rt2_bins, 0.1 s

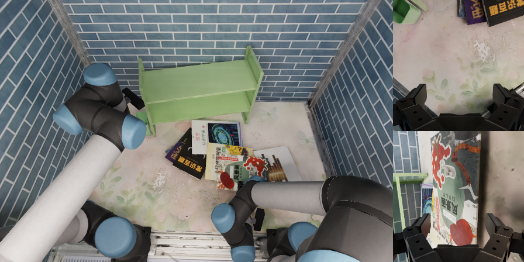R 211 -128 62, 88 -9 -47, -47 5 -88, 71. L 328 302 305, -3 0 -100, -68 -74 2, 85. Camera -113 29 1000, 55 3 -83, 2 -100 -2

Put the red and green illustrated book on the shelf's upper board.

0 130 128 125 128 128 128 91 128 128 128 128 128 128 0
